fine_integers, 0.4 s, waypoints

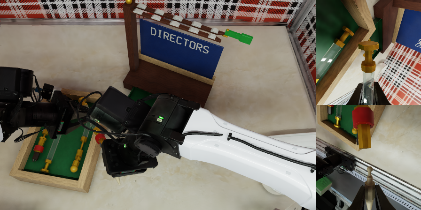R 142 71 183, -12 42 -90, 23 -87 -43, 13. L 299 159 133, 28 -75 -60, 49 -43 76, 14. Camera -6 0 755, 47 -4 -88, -2 -100 3
14190,7096,18254,-26738,-3460,978,1342,29893,15949,13293,20961,7299,222,1380

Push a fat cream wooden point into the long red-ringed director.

15405,7667,18854,-26415,-3594,866,840,29882,15980,13352,20891,7312,202,0
